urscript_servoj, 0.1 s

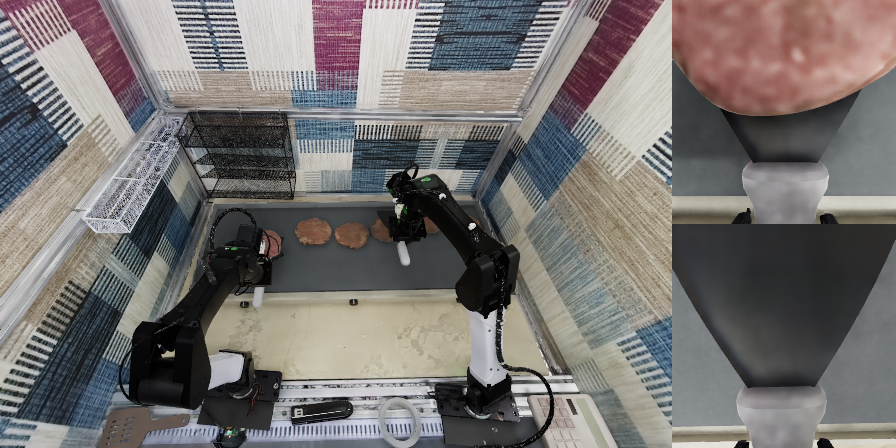R joints 28 123 124 -86 2 23, 386 -114 162, 8 1 -100, 7 -100 -1, 31. L joints -2 71 48 -48 -2 -6, 261 302 102, 31 3 -95, 9 -100 0, 31. Camera -133 55 865, 63 4 -77, 7 -100 1
servoj([0.4825, 2.1424, 2.1594, -1.4962, 0.0311, 0.4000]) # right
rq_move(169) # right
servoj([-0.0272, 1.2374, 0.8425, -0.8452, -0.0364, -0.1122]) # left
rq_move(169) # left

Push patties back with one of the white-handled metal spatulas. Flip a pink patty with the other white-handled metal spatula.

servoj([0.5361, 2.1166, 2.1235, -1.4788, 0.0453, 0.5165]) # right
rq_move(255) # right
servoj([-0.0376, 1.2177, 0.8009, -0.8582, -0.0281, -0.1158]) # left
rq_move(255) # left
